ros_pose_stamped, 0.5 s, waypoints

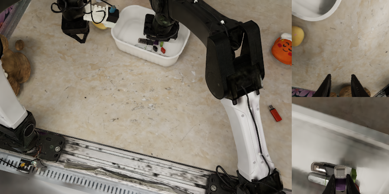R 426 30 37, 20 17 -97, 15 -98 -14, 16. L 324 238 118, -1 1 -100, -95 -31 1, 33. Camera -90 -55 733, 39 9 -92, 24 -97 0
right_pose: {position: {x: 0.4255, y: 0.0301, z: 0.0373}, orientation: {x: -0.989, y: -0.070, z: -0.107, w: 0.077}}
right_gripper: {position: 0.0160}
left_pose: {position: {x: 0.3236, y: 0.2385, z: 0.1179}, orientation: {x: 0.811, y: -0.586, z: -0.008, w: 0.002}}
left_gripper: {position: 0.0330}

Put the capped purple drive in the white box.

right_pose: {position: {x: 0.4253, y: 0.0298, z: 0.0468}, orientation: {x: -0.989, y: -0.070, z: -0.107, w: 0.077}}
right_gripper: {position: 0.0291}
left_pose: {position: {x: 0.3235, y: 0.2380, z: 0.1173}, orientation: {x: 0.809, y: -0.588, z: -0.009, w: 0.004}}
left_gripper: {position: 0.0338}
